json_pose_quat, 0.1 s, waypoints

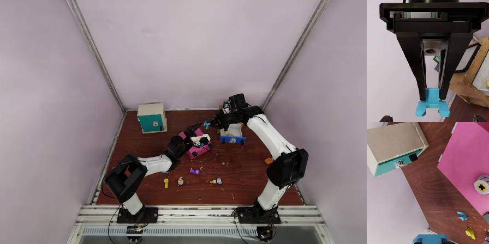R 400 -77 254, 29 72 -63, -42 -50 -76, 15. L 356 -33 253, 69 -72 11, -41 -51 -76, 68. Camera -112 59 873, 64 1 -77, 0 -100 -2
{"right": {"position": [0.400, -0.077, 0.254], "rotation": [0.428, -0.864, 0.261, -0.037], "gripper": 0.015}, "left": {"position": [0.356, -0.033, 0.253], "rotation": [0.022, -0.447, 0.496, -0.744], "gripper": 0.068}}

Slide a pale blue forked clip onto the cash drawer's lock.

{"right": {"position": [0.400, -0.077, 0.253], "rotation": [0.430, -0.864, 0.259, -0.038], "gripper": 0.000}, "left": {"position": [0.366, -0.043, 0.245], "rotation": [0.019, -0.448, 0.505, -0.737], "gripper": 0.069}}
